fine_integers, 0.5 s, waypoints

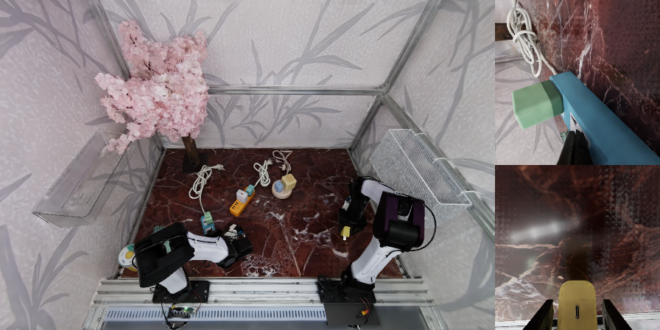R 223 -365 36, -34 8 -94, -26 -96 1, 46. L 212 218 40, 73 45 -51, -46 -22 -86, 0. Camera -122 64 890, 64 0 -77, 0 -100 0
22259,-36527,3609,-30302,4074,5482,4601,21192,21750,4026,-18544,10984,-5741,0

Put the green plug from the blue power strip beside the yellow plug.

21838,-36340,3740,-30084,4026,5752,4712,19768,21861,1415,-19688,11578,-4954,0
